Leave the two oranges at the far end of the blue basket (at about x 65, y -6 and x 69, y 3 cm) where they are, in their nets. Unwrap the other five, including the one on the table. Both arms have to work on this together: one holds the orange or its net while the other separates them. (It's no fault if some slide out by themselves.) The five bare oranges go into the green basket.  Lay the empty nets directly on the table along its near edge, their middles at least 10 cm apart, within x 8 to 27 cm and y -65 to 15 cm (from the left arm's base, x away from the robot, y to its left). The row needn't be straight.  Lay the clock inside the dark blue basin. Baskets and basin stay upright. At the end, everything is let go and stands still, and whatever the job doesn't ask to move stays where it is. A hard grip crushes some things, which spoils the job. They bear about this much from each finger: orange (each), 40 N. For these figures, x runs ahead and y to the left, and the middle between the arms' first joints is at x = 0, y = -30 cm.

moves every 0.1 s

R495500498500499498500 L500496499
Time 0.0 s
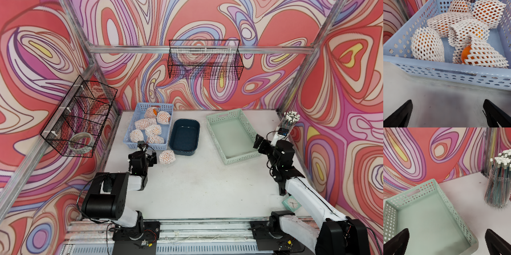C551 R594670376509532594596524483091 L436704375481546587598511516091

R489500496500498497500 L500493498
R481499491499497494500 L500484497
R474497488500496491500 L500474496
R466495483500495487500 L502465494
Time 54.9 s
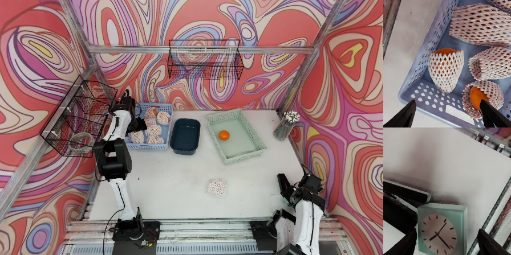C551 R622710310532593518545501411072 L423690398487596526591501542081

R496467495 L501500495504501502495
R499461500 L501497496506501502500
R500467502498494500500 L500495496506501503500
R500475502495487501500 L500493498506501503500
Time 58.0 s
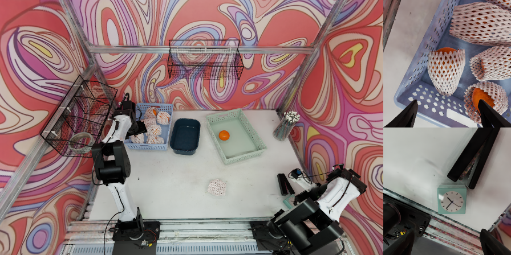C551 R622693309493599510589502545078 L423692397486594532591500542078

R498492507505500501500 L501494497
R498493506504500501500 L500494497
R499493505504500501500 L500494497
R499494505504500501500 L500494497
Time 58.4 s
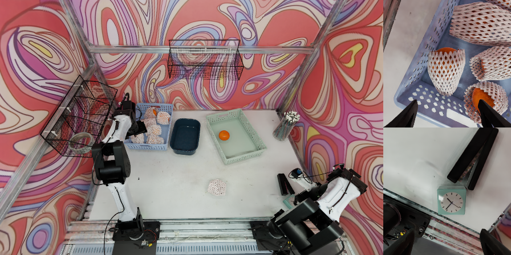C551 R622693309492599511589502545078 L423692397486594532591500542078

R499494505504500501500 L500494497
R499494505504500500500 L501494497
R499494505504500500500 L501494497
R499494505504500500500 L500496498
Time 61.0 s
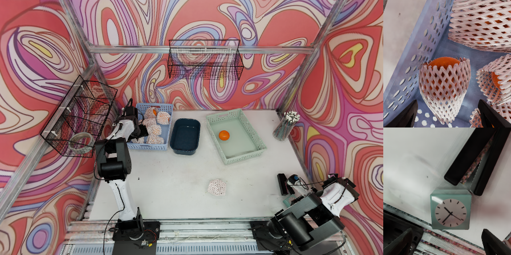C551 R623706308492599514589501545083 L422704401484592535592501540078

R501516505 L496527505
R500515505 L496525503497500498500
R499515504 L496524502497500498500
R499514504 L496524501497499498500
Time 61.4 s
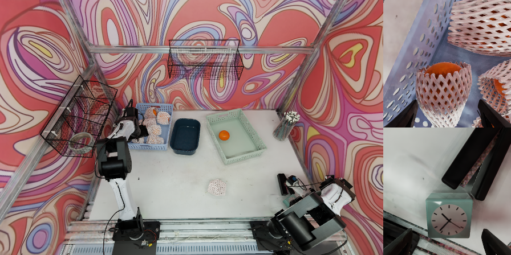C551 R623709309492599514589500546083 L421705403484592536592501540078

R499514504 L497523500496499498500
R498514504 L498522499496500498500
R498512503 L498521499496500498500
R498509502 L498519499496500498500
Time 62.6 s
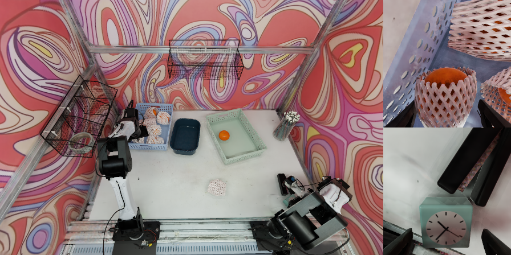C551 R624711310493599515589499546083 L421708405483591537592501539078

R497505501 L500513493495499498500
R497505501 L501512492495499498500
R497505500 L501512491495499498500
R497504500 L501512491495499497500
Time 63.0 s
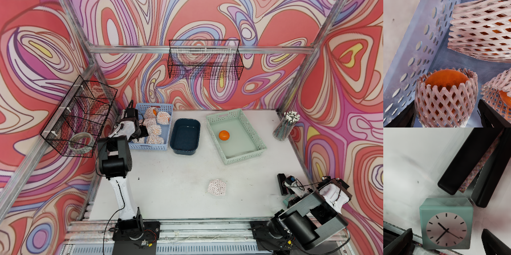C551 R624712310493599515589500546083 L420708405483591537592501539078

R497504500 L501512491495499497500
R498504500 L501512491495499497500
R498504500 L501511491495499498500
R498504500 L500512491495499498500
R498503500 L501511491495499498500
R498503500 L501511491495499498500
R498503500 L501511491495499498500
R498503500 L500511491495499498500
R498503500 L501511491495499498500
R498502501 L501511492495499498500
R499502501 L501510492495499498500
L501510492495499498500
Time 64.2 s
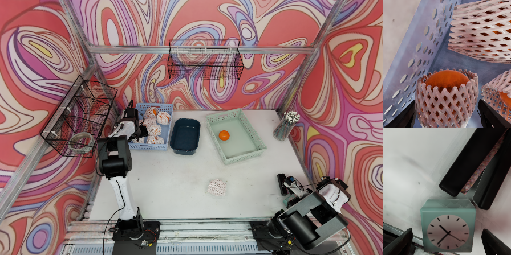C551 R623712310492599514589500546083 L420708405483591537592501539078

L501510492495499498500
L501510492495499498500
L501510491495499498500
R499502501 L502510491495499498500
R498502502 L502510491494499497500
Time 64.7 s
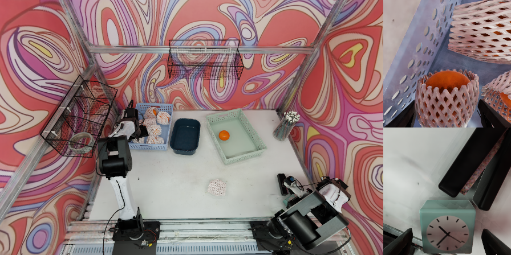C551 R623713310492599514589500546083 L420708405483591537592501539078

R498503503500500500495 L504511491492499497494
R498504504500500500495 L505511491491499496494
R499504504500500500493 L506510491492500496500
R499503504 L507510490492500496500
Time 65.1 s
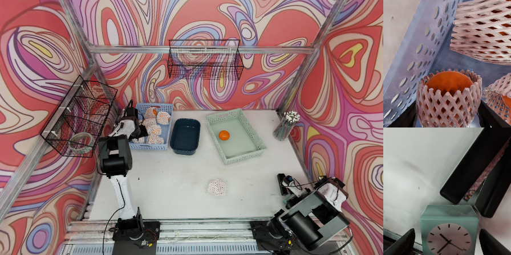C551 R622714311492599514588501547076 L420709405484592534591501540073

R500502502 L507510490493500497500
R501501501 L507510490494501497500
L507510490494501497500
L507510490494501497500
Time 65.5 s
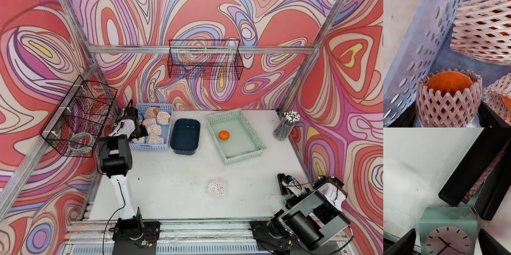C551 R622714311492599514588500547075 L420709405484593534591501541073

L507510490494501497500
L507510490494501497500
L507510490494501497500
L507509491494501497500
L506510490494500497506
L506511490494500497506
L506511491495500497500
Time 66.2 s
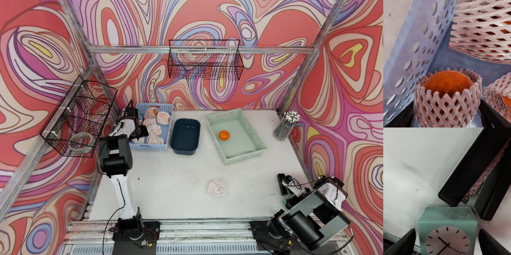C551 R622714311492599514588500547075 L420709405484593533591501541078

L505510491495500498500
L505510491495500498500
L504510491495500498500
L505510491495500498500
L505510491495500498500
L505509491495500498500
L504510491495500498500
L505510491495500498500
L505510491495500498500
L504509491494500498500
L504509491492499497500
L504508491489499496500
L504507491486499495500
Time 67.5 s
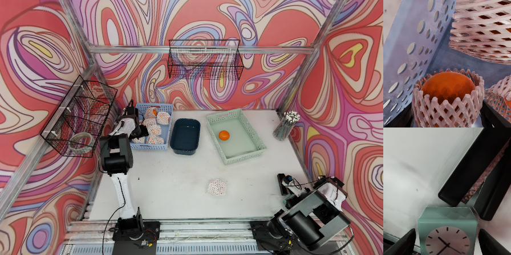C551 R622714311492599514588500547075 L421711405486595528591502541078

L504504491486499495500
L503500491488499495500
L501494493492499497500
L500491495495499498500
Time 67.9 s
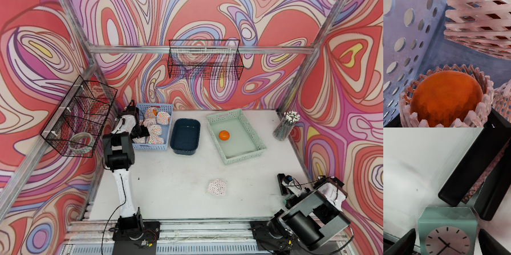C551 R622714311492599514588500547075 L422714404491598516591502541079

L499491497497500499500
L499491498
L498491499
L498491499
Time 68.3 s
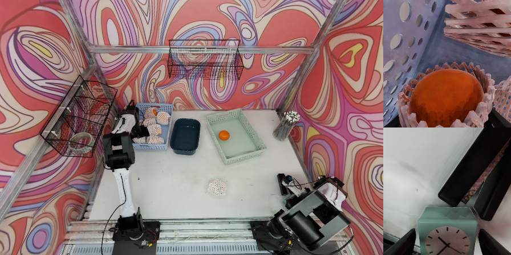C551 R622714311492599514588500547075 L422714403492599514591501541079

L498491499
L498491499
L498491499
L498491499
L498492499
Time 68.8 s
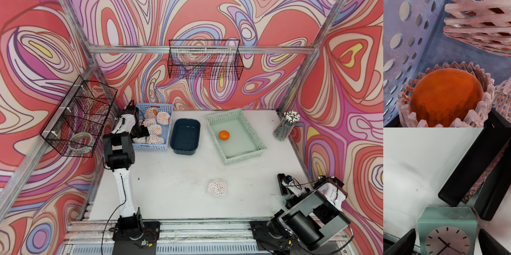C551 R622714311492599514588500547075 L422713403492599514591501541079

L498492500
L498493501
L498493501
L497494502
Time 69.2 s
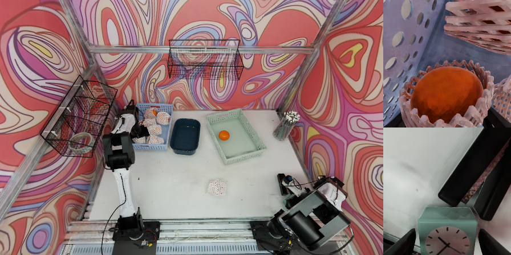C551 R622714311492599514588500547075 L422713402493599513591502541079

L498494502
L498494502
L498494502
L498494502
L498494502
L498494502
L498494502
L498495502
L498495502
L498495502
L498495502
L498495502
R500500500500500500494 L498495502501500501494
R500500500500500500494 L498495502501500501494
R500500500500500500488 L498495503502500501488
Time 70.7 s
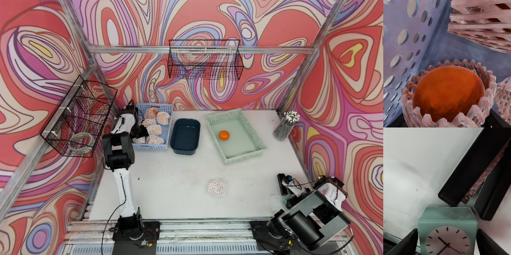C551 R622714311492599514588500547067 L422713402492599512591502541073

R500500500500500500488 L499495504502500501488
R500500500500500500488 L500495505502500501488
R500500500500500500488 L501495505503500501488
R500500500500500500488 L501496505503500501494
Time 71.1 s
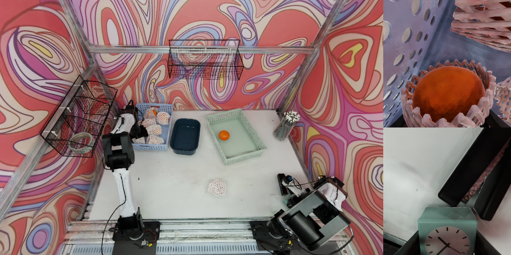C551 R622714312492599514588500547057 L422713401492599511591502541071

R500500500500500500494 L501496506503500501494
R500500500500500500494 L501496506503500501494
R500500500500500500494 L501496506503500501504
R500500500500500500504 L500496506503500501500
L501496506503500501500
L500496506503500501500
L501496506503500501500
L500496506503500501500
L500496506503500501500
L501496506503500501500
L500496506503500501500
L500496506503500501500
L501496506503500501500
L501496506503500501500
L501496506503500501500
L500496506503500501500
L500496506503500501500
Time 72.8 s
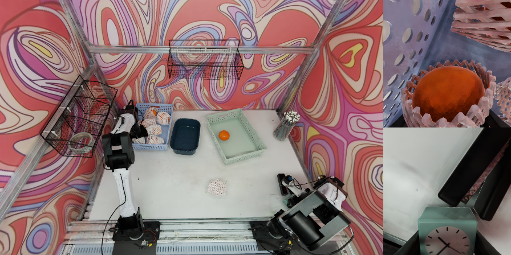C551 R622714312492599514588500547057 L421713401492599511591503541071

L501496506503500501500
L501496506503500501500
L501496506503500501500
L502496506503500500500
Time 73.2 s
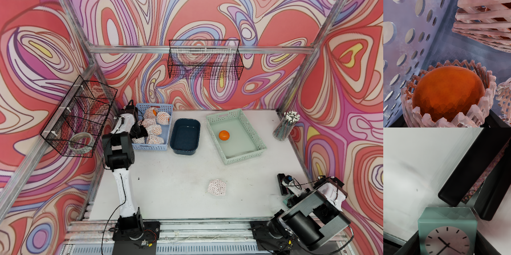C551 R622714312492599514588500547057 L421713401491599511591503541071

L502496506503501500500
L502496506503501500500
L502496506503501500500
L502496506503500500500
L502496506503500500500
L502496505
R500495500 L503494505
R500489500 L503492505503501500500
R499475500 L504489504503501500500
R500462501 L504485505503501500500
R494456504 L506479504504502500500
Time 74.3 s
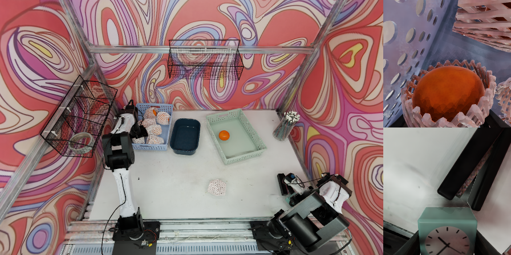C551 R624707312493599515589499546057 L421712401491599511591503541071

R485458505 L507473504504502500500
R470467510499499504500 L509466503505503500500
R462475513499500505500 L511460503506503499500
R458482516500500505500 L514456503506504499500
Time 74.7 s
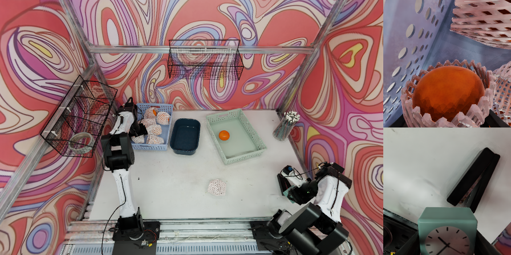C551 R616698317492598516586499551057 L422706401491599512591503541071

R458486519501502504500 L517454502506505499500
R459488522502504504500 L519458501505505499500
R461488525503505503500 L521462498504505498500
R462488527504506503500 L520467498503505498500
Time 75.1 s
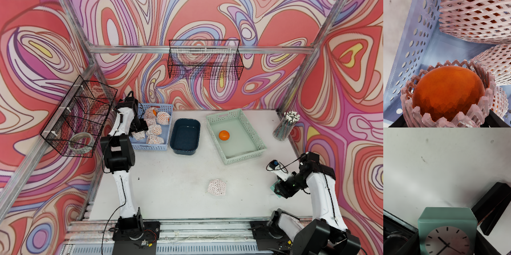C551 R602696323487598514583503556057 L426696401491598515592502538071

R463487531506506502500 L518469498503504498500
R460487535507506502500 L517472499503504498500
R458487539507506502500 L516474498504503498500
R453487544508506502500 L514477499504503498500
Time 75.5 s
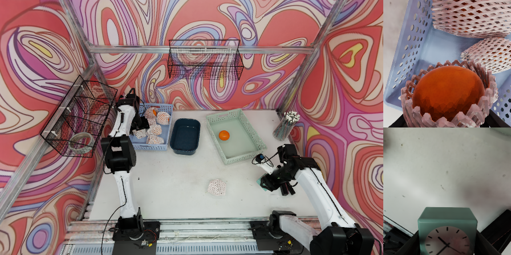C551 R586694330484598514581505558057 L428691400492599515593502536071

R448486550509506502500 L513479501504502498500
R442485555510505502500 L511481502504502498500
R437482560512505503500 L511483503504502498500
R434481562512505503500 L510487502504502498500
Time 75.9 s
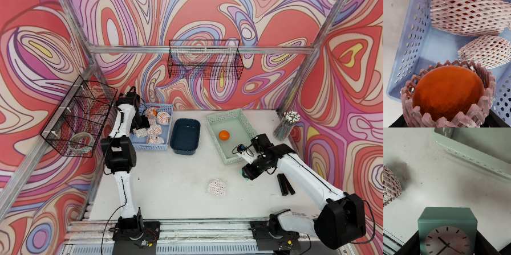C551 R567693343482597515579505561057 L430688400492598516594502535071

R433481562513504504500 L510488503504502498500
R431481562513503504500 L509489503504502498500
R431482560513502505500 L509489503504502498500
R430481560512502505500 L508489503504501498500
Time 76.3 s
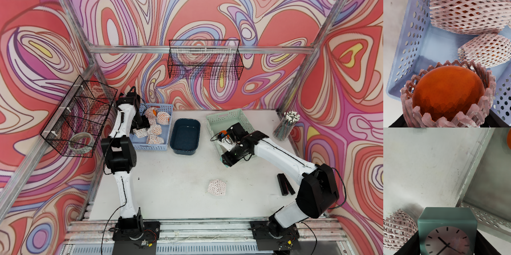C551 R544690358479596520578504562057 L430688399492599515594502535071

R429481558512501505500 L508489503504501498500
R431481556511500505500 L508489503504502498500
R435483552511500504500 L508489504504502498500
R442484546510500504500 L508488504504502498500
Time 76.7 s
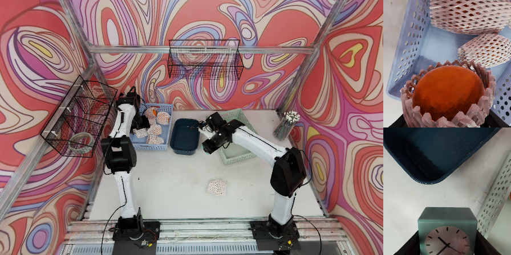C551 R522687375473593526577504564057 L430688399492599515594502535071

R448486540508500503500 L508488504504501498500
R456489533507499502500 L508489505505501498500
R462491529506499501500 L508490504504501498500
R467497525506499501500 L508490504504502498500
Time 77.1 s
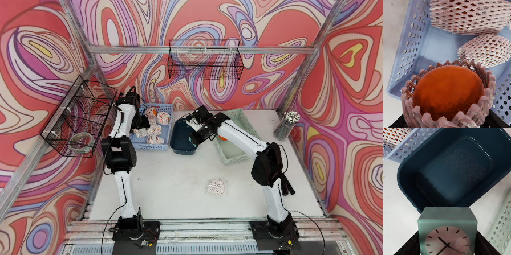C551 R507685385469590530575504566057 L430687399492599515594502535071

R469502524506499501500 L508491503504502498500
R472510522507500501500 L508490504504502498500
R473515522507500502500 L508490504504501498500
R477521520507501502500 L508491503504501498500
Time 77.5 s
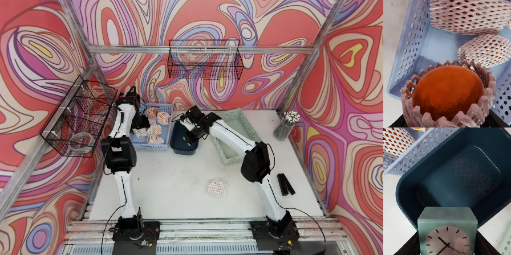C551 R500691389469590530574503567057 L430687399492599515594502535071

R478522522507501502500 L508491503504501498500
R481523522507501502500 L508491503504502498500
R483524521506501502500 L508491503504502498500
R484523520506501502500 L508491503504501498500
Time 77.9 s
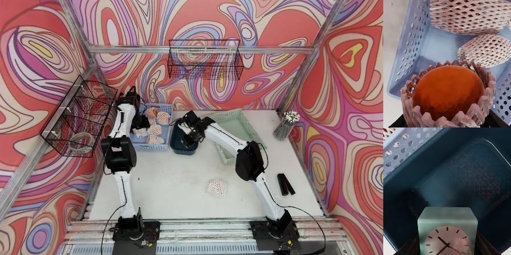C551 R497702392471591528574503567057 L430687399492599515594502535071

R485521519507501502500 L508491503504501498500
R485518518507501502500 L508491503504501498500
R486515518507501503500 L508491503504502498500
R487511516507501502500 L508491503504502498500
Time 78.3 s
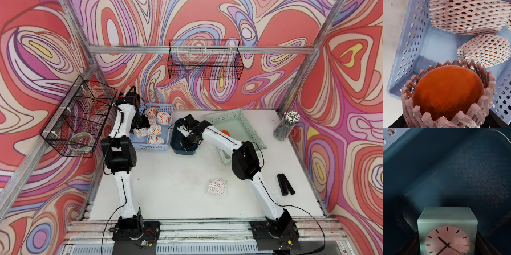C551 R495710394471591529574503567057 L430687399492598516594502535071

R488509514507501502500 L507492503503501498500
R490505512506501502500 L506495503503501498500
R492501511506501501500 L506496503502501498500
R494500510505501501500 L506496503502501498500
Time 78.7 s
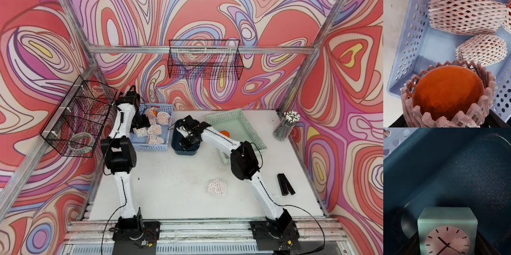C551 R494712395470591530574503567057 L431686399493598517594501535071

R494499509505501501500 L505496503
R494499509505501501500 L505496503
R494499509505501501500 L505496503
R494499509505501501500 L505496503
R494499509505501501500 L505496503
R495499508505501501500 L505496503
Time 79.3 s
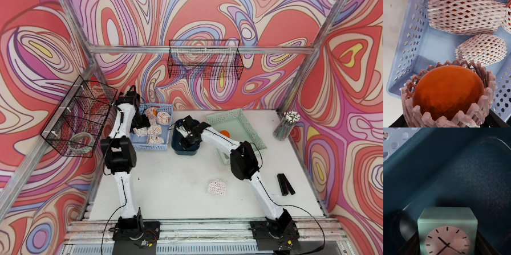C551 R493712396470590531574502567057 L431686399493598517594501535071

R496499506504500501500 L505496503
R497499504 L504496503
R498499502 L503496503
L501496503
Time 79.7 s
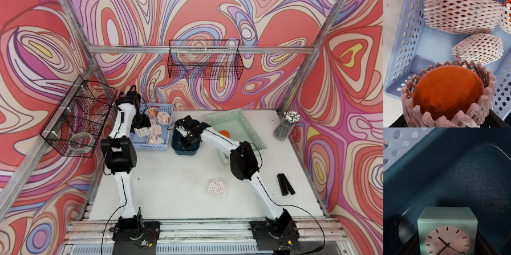C551 R492712397469589533575501567057 L432686399495598517594499534071

L500496502
L500497502
L500497502
L500497502
L500497502
